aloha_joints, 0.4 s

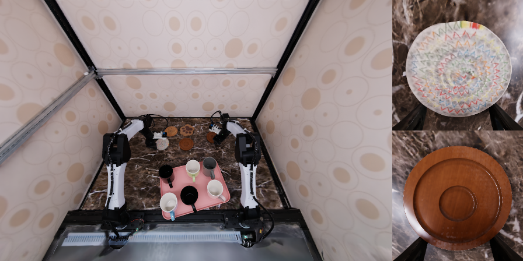R joints 5 136 110 -53 -9 -43, 499 -238 15, 17 17 -97, 74 -67 2, 81. L joints -5 139 115 -65 11 79, 467 234 15, 0 -20 -98, -99 -11 2, 78. Camera -61 -58 798, 64 -1 -77, -1 -100 0
[-0.079, 2.434, 2.011, -1.138, 0.192, 1.375, 0.81, 0.082, 2.378, 1.920, -0.916, -0.150, -0.745, 0.85]

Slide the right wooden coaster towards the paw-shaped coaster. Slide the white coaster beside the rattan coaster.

[-0.189, 2.419, 2.013, -1.107, 0.178, 1.281, 0.82, 0.130, 2.523, 2.185, -0.946, -0.218, -0.665, 0.85]
